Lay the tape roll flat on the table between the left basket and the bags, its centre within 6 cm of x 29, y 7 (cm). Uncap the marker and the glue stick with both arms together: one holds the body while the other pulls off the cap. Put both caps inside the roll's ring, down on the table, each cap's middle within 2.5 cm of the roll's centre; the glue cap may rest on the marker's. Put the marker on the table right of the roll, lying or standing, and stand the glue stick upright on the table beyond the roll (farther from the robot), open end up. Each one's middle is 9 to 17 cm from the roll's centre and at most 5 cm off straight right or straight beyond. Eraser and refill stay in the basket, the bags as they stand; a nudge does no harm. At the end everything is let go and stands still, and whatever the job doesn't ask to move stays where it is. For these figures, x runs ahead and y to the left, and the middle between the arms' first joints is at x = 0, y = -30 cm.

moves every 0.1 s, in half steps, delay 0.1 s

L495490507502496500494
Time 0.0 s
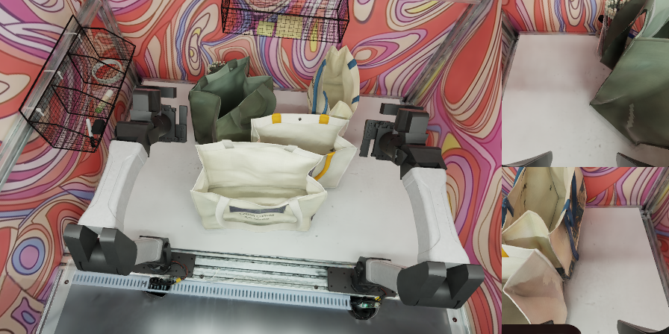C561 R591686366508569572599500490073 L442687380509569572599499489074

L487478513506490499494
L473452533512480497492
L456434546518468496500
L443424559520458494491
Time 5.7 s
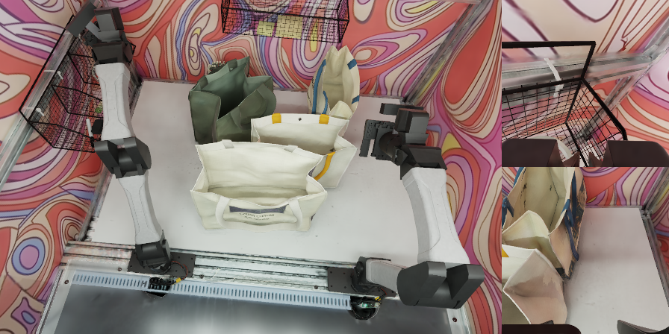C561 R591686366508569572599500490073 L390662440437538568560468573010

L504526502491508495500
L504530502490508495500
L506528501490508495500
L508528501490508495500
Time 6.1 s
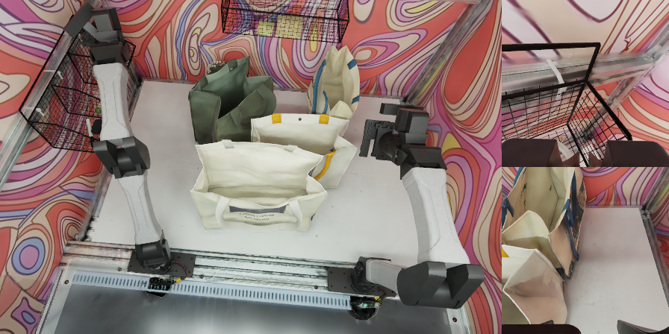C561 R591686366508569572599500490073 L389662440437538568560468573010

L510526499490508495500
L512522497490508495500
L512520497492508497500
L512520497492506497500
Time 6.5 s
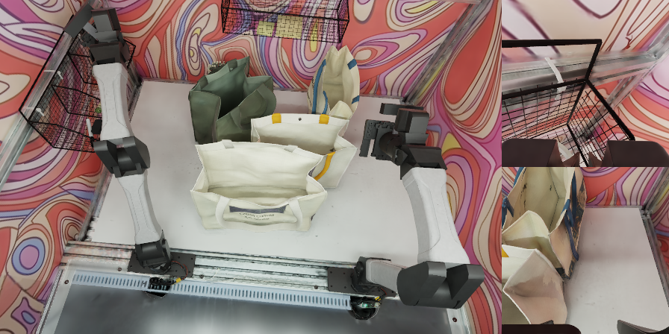C561 R591686366508569572599500490073 L389663440438539568560468573010

L510522497492506497500
L508508495496504498500
L504502496
L502502496
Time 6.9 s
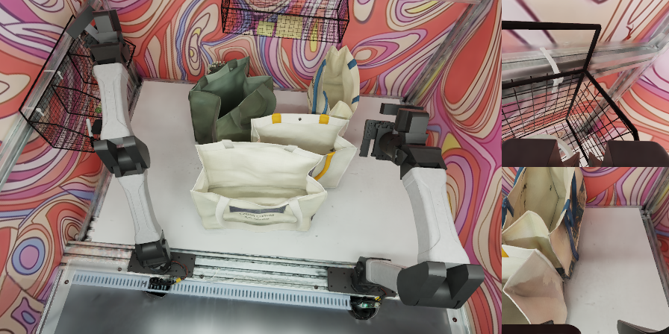C561 R591686366508569572599500490073 L390666440440542568561469573010

L502494496
L500490496
L500488496
L500484496
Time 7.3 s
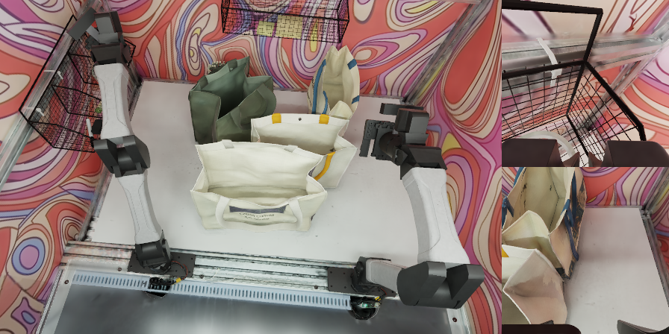C561 R591686366508569572599500490073 L390668440441544568562470573010

L500484496
L500484496
L500486496
L500486496
L500486496
L500490498
L500496500
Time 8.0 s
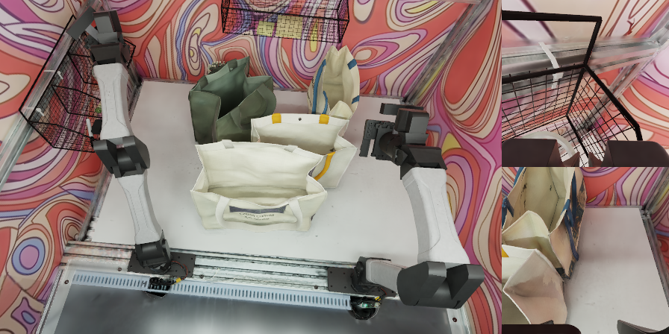C561 R591686366508569572599500490073 L390666440441543569562469572010

hold
hold
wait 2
L498506502498500498514
L498510502500498496514
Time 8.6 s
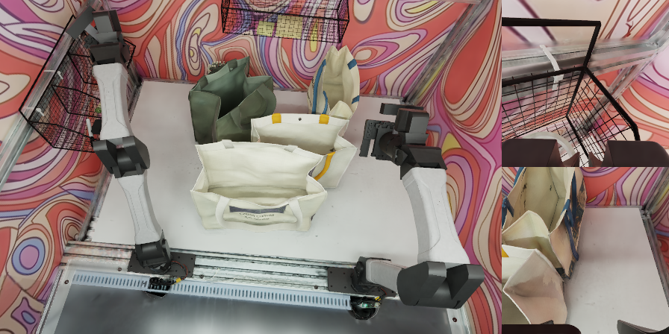C561 R591686366508569572599500490073 L390666440441543569562469572013

L498516500497498494508
L498532502495498490500
L498534502495498488500
L498540502495496486500
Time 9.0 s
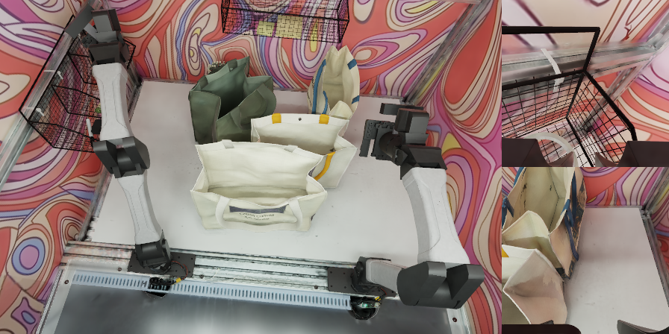C561 R591686366508569572599500490073 L390665439441542569562468572025

L500544502495496484500
L500542504495498486500
L503546506495498484500
L503548506493498485500
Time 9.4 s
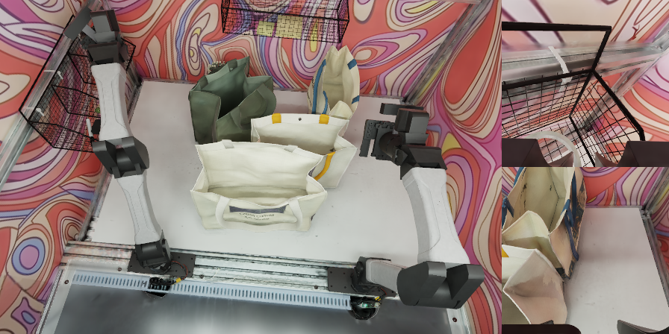C561 R591686366508569572599500490073 L389665439441544568559466573025

L502550504493498485500
L503548506493498487500
L503548508493498489500
L503546508493500489500
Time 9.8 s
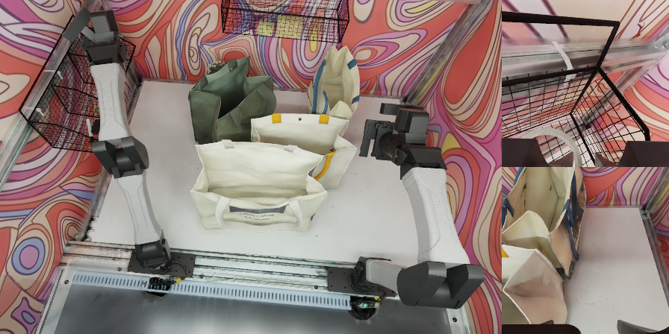C561 R591686366508569572599500490073 L390666438442545568558464573025

L501546508493500491500
L501546508491500491500
L501542506493500491500
L501528508497500492500
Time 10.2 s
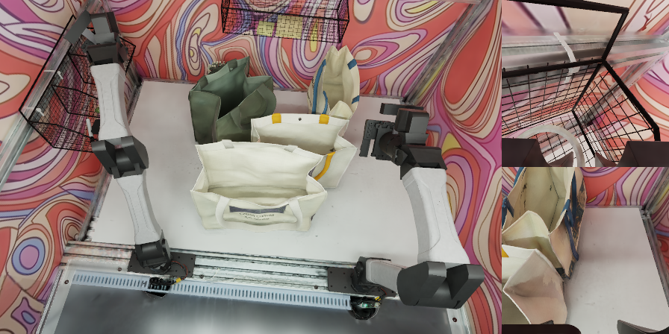C561 R591686366508569572599500490073 L390668438443548567557465574025

L501526508495500494500
L501526506
L500522504
L502508500
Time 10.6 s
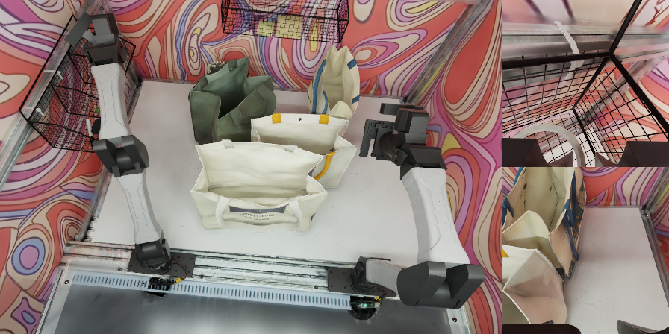C561 R591686366508569572599500490073 L390672439444550566556464575025

L500496498
L500496498
L500496500
L500496498
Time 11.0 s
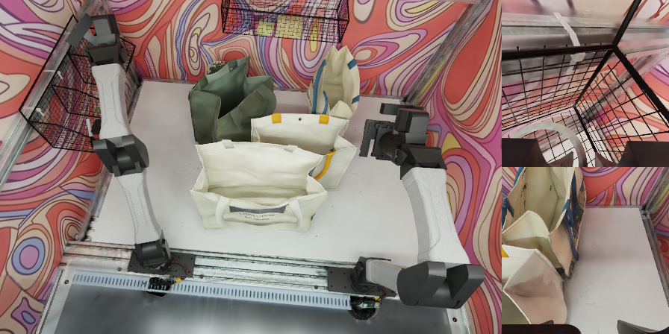C561 R591686366508569572599500490073 L390672439444551566556464575025

L500496500
L500496502
hold
L500498502502500502475
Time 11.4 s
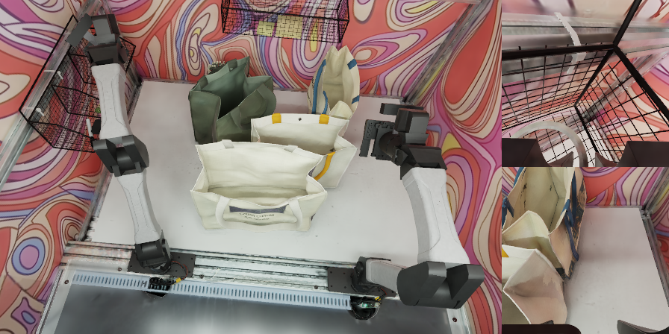C561 R591686366508569572599500490073 L390672439444551566556465575025

L500500502502500502475
L500500502502500502488
L502500498500500500492
L502500496498500500492
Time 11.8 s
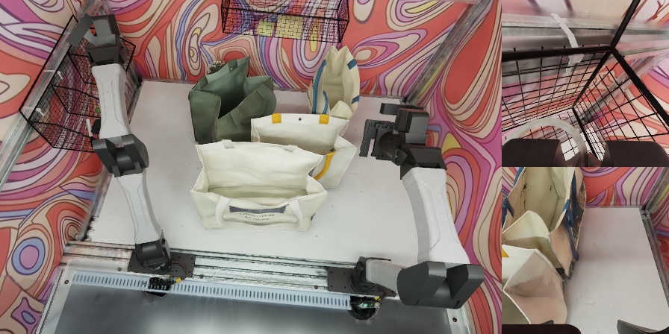C561 R591686366508569572599500490073 L390672440444550566556463574008

L501500494498500500492
L501500494
L501500494
L501500494
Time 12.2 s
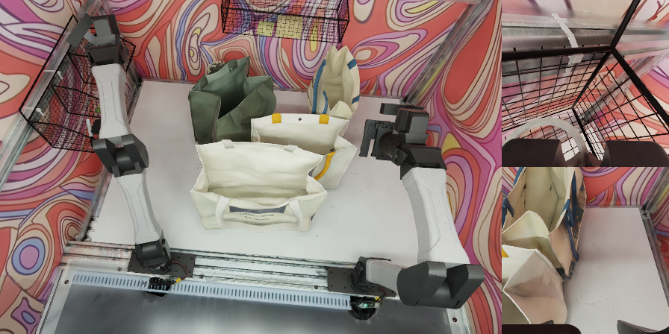C561 R591686366508569572599500490073 L390672440444550566556463574008

L502500496
L502500496
L502500496
L500500496
L500500496
L502500496
hold
hold
L500500496
L500500496
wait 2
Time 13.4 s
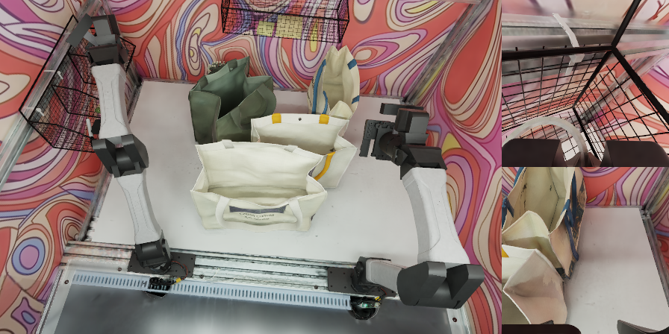C561 R591686366508569572599500490073 L390672440444550566556464574007

hold
hold
hold
L498496502501500506493
L497490506501502510493
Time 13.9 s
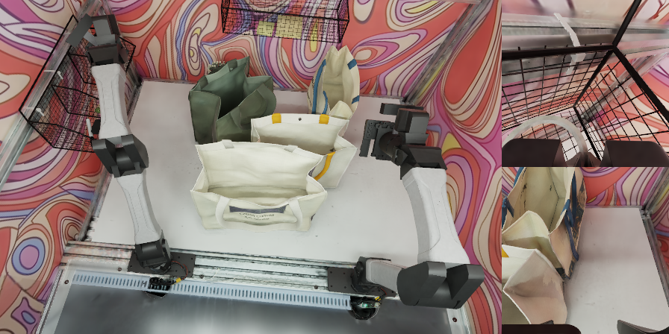C561 R591686366508569572599500490073 L390672439444550566556464575007

L497476512503502516493
L498462518508504523493
L508446517516500519493
L516434521523498512494
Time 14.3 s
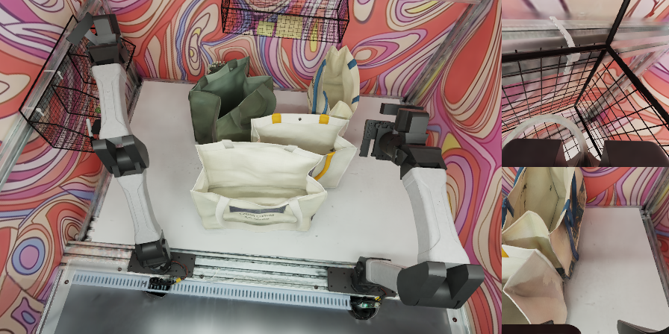C561 R591686366508569572599500490073 L390672439443550565559469575006

L527412514531498505494
L539394509536500503494
L552372497538506503494
L565354488539514505494
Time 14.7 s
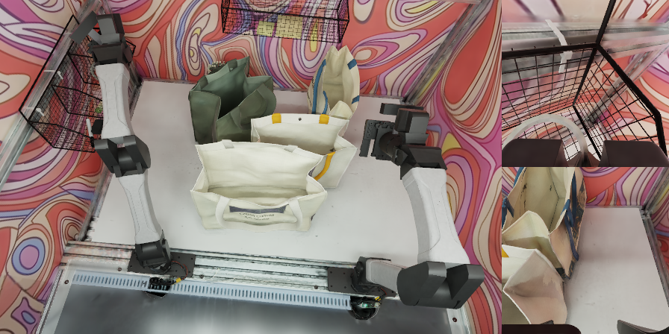C561 R591686366508569572599500490073 L392670438441548565559470575006

L576352479533522511494
L579362467524528516494
L581382467516534523494
L586408472508538525494
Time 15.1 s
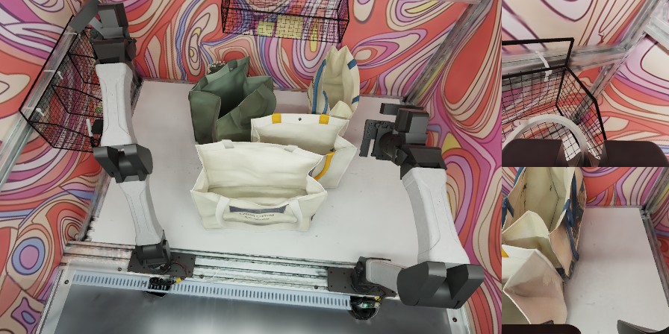C561 R591686366508569572599500490073 L402653433446539575567466566006

L571436482504532524494
L566452476502532524495
L565464462500530526495
L565464458502530524496
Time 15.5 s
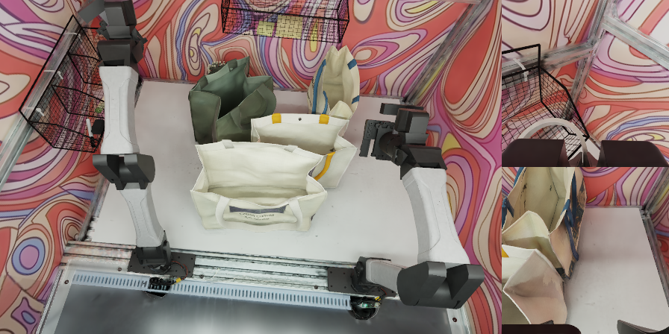C561 R591686366508569572599500490073 L414647428456537582580475554004

L556468449504526526495
L545478444504522524496
L550488447506522524496
L542472476516518517496
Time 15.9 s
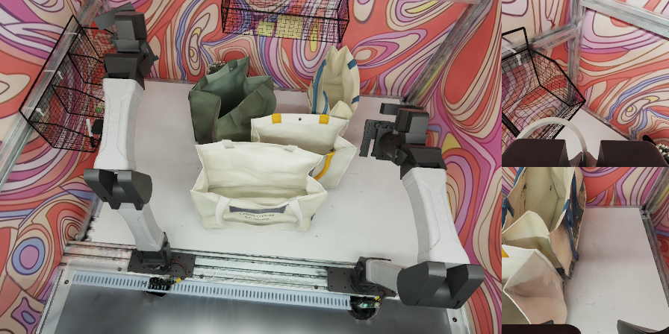C561 R591686366508569572599500490073 L423650416464542583589489544004

L541476482519516512496
L534482481521514510496
L537498469517514511496
L531482485521512508496
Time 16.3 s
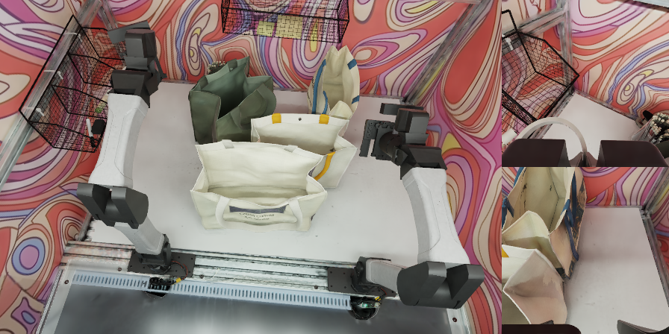C561 R591686366508569572599500490073 L428656407469545583593498536004

L531482491522510504496
L529490491522506502496
L536510479518508500496
L534520475516508499496
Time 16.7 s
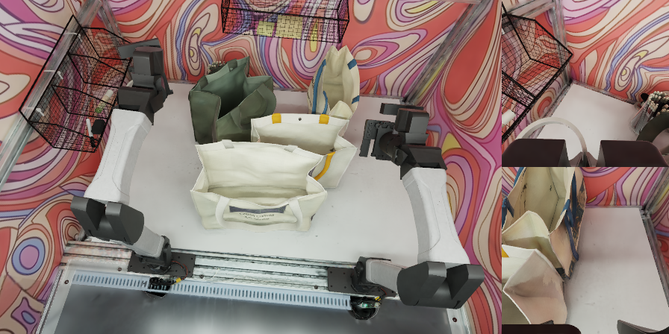C561 R591686366508569572599500490073 L433662400472547584595502531004

L526522478516508497496
L521520484518506494496
L515526491519508492496
L512532495519510488496
